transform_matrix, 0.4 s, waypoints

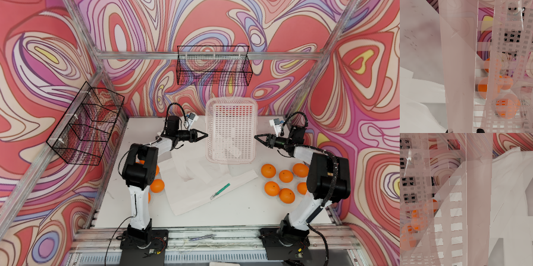R 429 -240 172, 44 88 -16, 62 -43 -65, 16. L 451 31 168, 13 -98 -17, -69 -21 69, 16. Camera -119 65 881, 63 -1 -77, -1 -100 0
right matrix: 0.647 0.622 0.441 0.429 -0.188 -0.430 0.883 -0.240 0.739 -0.654 -0.161 0.172; gripper: 0.016
left matrix: 0.713 -0.688 0.132 0.451 -0.024 -0.212 -0.977 0.031 0.700 0.694 -0.168 0.168; gripper: 0.016

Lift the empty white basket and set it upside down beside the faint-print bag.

right matrix: 0.801 0.083 0.593 0.508 -0.514 -0.414 0.751 -0.338 0.308 -0.906 -0.289 0.095; gripper: 0.010
left matrix: 0.928 -0.156 0.337 0.533 0.273 -0.328 -0.904 -0.063 0.252 0.932 -0.262 0.105; gripper: 0.008
